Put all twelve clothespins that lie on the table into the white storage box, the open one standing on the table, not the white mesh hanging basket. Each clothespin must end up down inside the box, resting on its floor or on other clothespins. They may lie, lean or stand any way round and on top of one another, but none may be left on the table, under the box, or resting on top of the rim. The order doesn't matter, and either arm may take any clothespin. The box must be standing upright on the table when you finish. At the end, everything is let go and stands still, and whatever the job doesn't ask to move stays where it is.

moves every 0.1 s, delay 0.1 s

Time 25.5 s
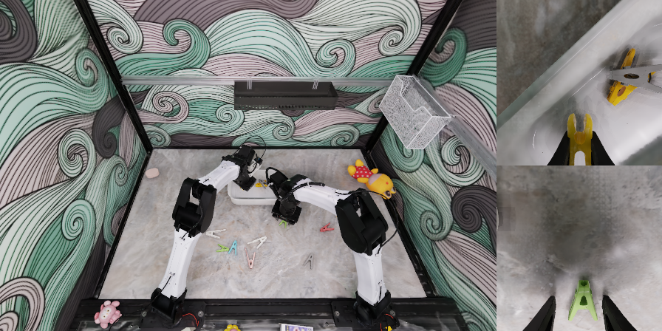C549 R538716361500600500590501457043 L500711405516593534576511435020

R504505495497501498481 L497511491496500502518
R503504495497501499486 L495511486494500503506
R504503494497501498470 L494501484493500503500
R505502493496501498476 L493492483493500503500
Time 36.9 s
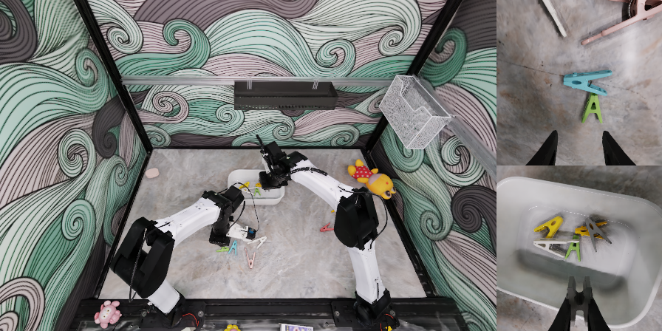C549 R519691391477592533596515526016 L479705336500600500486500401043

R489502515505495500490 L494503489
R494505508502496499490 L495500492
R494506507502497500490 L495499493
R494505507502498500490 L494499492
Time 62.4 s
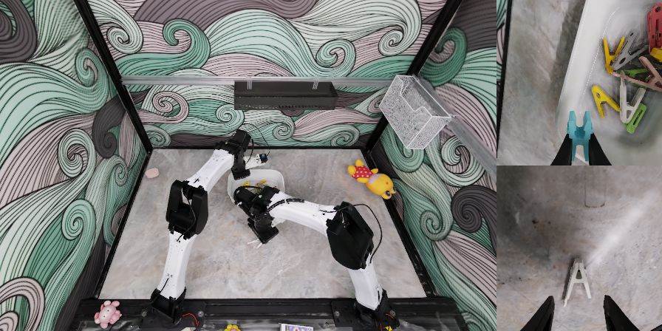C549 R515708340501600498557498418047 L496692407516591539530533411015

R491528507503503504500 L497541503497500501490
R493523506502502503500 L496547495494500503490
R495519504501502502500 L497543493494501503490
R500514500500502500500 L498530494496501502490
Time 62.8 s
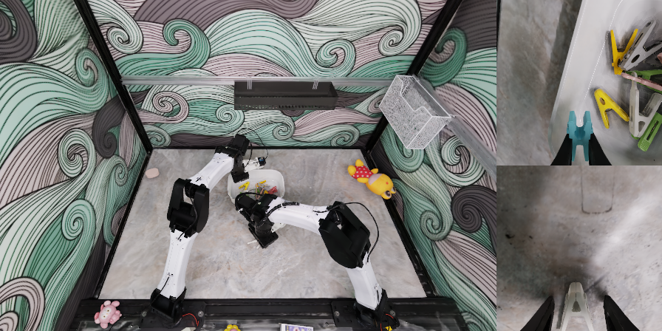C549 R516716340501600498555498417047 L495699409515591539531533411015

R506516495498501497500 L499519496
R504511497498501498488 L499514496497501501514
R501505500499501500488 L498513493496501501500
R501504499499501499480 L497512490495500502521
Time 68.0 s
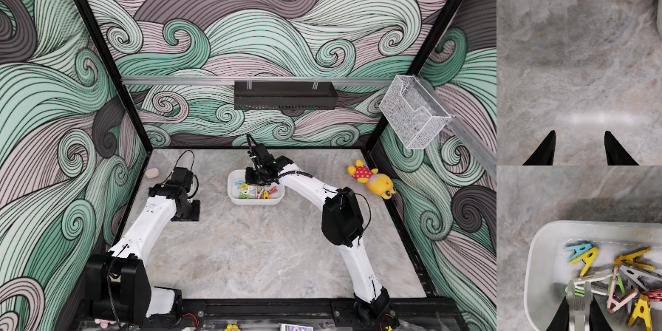C549 R504694398466584543594531513018 L449688352499596528600500502047

R500531504500501500490
R500525504500501500490
R499514504
R499506505502501501490
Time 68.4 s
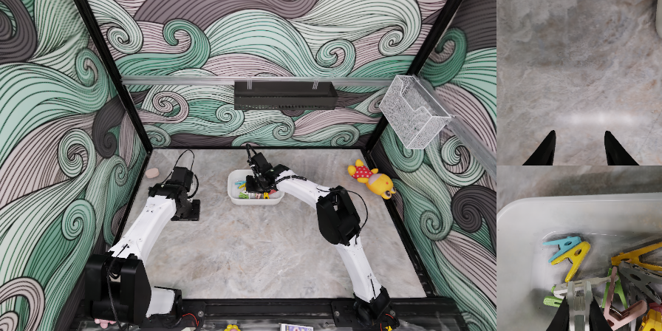C549 R505706397468586540595529512018 L449688353499596528600500502047

R499501504502501501514
R500500503501501500500
R502500500500501499519
R503500498498501498508
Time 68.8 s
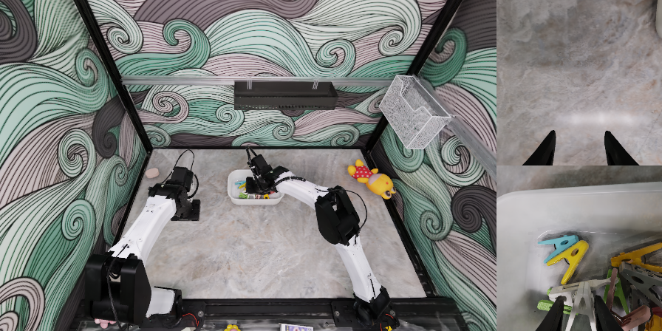C549 R505708397468586540595529512030 L449688353499596528600500502047

R504488498500501500500
R504475498501500502500
R521466485500500500500
R538457470498501498500
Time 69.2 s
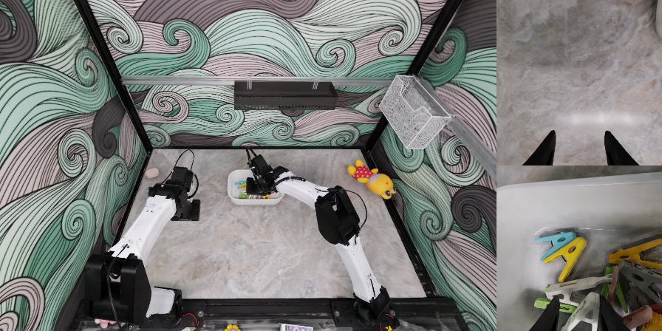C549 R505709396469587539595529512037 L449688353499596528600500502047

R556448457496500495500
R562439454497499495500
R565444452497497493505
R566455447495495491505
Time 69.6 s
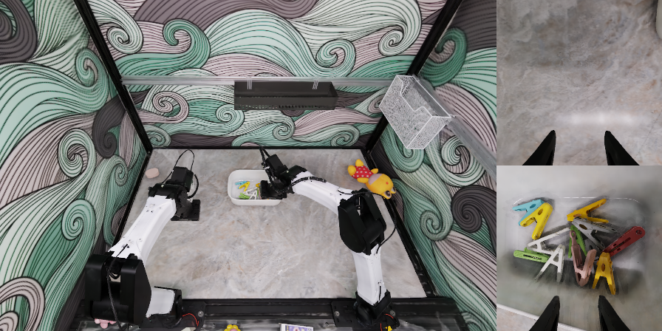C549 R523699383476591533597523509038 L449688353499596528600500502047

R566466446494494489506
R566472446494493489500
R557476456496493491500
R548479466499493493500
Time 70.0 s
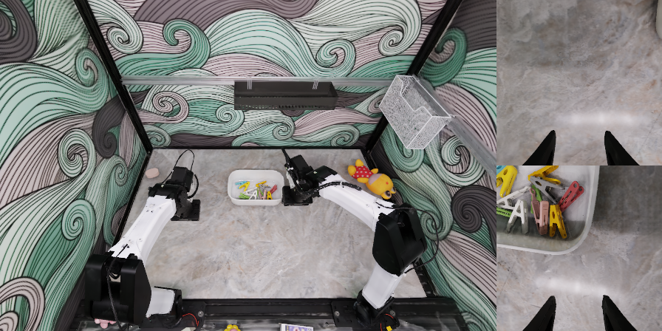C549 R543690368483595526598514511045 L449688353499596528600500502047

R533487476500494495500
R524495479499495496500
R514496486500497497500
R508493491
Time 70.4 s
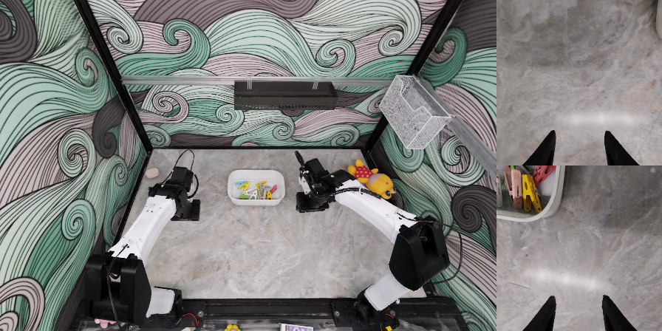C549 R553689361487597523598509516045 L449688353499596528600500502047

R505488496
R504487497503499500500
R504487497503499500500
R504487497503500500500
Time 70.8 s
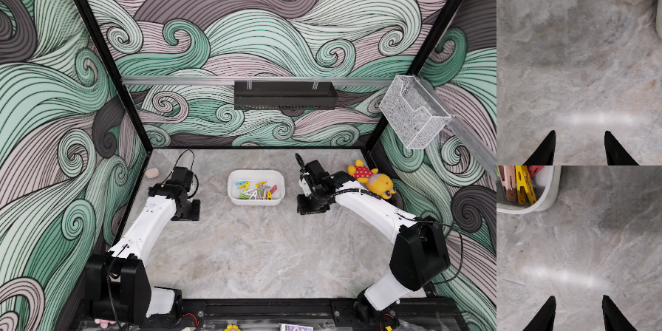C549 R554690360488597522598509517045 L449688353499596528600500502047

R503489498
R503494498
R502499499
hold
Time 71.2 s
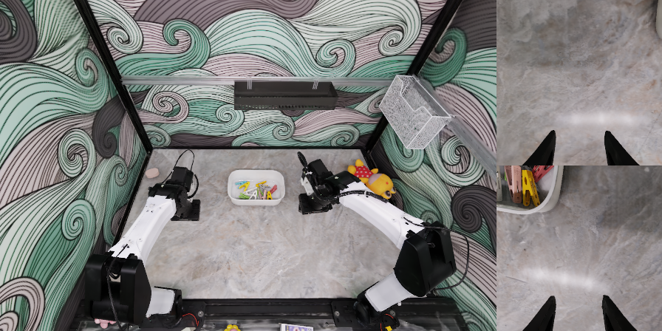C549 R555686359488596524598508517045 L449688353499596528600500502047

hold
hold
hold
hold
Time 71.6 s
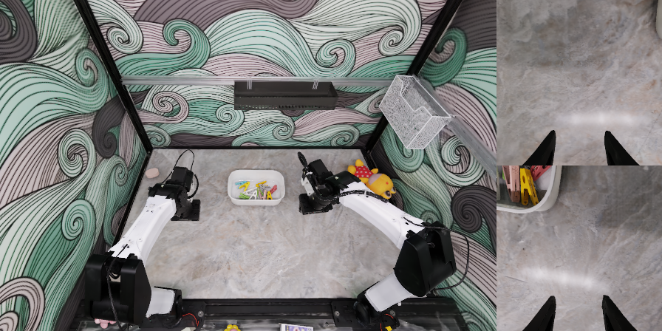C549 R555686359488596524598508517045 L449688353499596528600500502047

hold
hold
hold
hold
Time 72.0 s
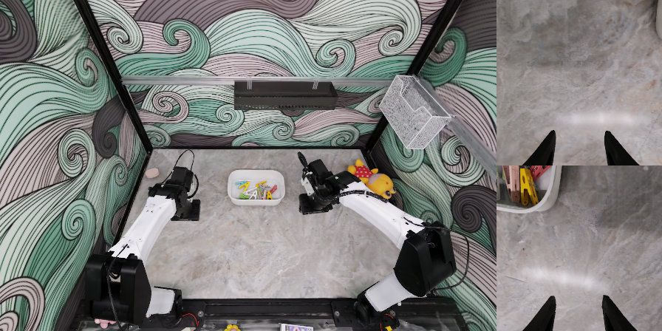C549 R555686359488596524598508517045 L449688353499596528600500502047

hold
hold
hold
hold
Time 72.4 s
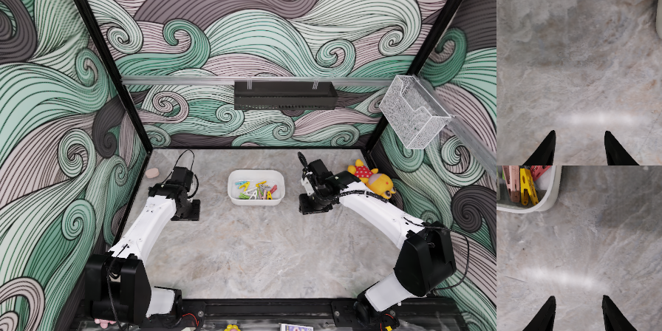C549 R555686359488596524598508517045 L449688353499596528600500502047

done
